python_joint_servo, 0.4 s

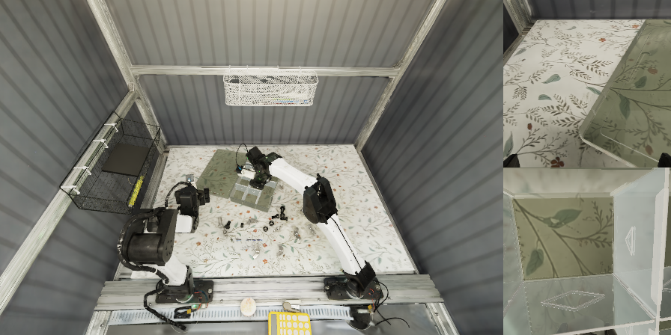R joints 37 147 133 -59 0 -32, 452 35 41, 24 18 -95, 91 -38 16, 23. L joints -2 93 25 43 -13 0, 399 327 81, 89 19 -42, 16 -98 -9, 94. Camera -129 71 877, 63 -1 -77, -2 -100 0
right.servo_j([0.643, 2.560, 2.328, -1.028, 0.009, -0.552])
right.gripper.move(0.023)
left.servo_j([-0.039, 1.622, 0.436, 0.756, -0.224, -0.005])
left.gripper.move(0.094)

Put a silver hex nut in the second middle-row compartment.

right.servo_j([0.643, 2.563, 2.328, -1.028, 0.009, -0.552])
right.gripper.move(0.036)
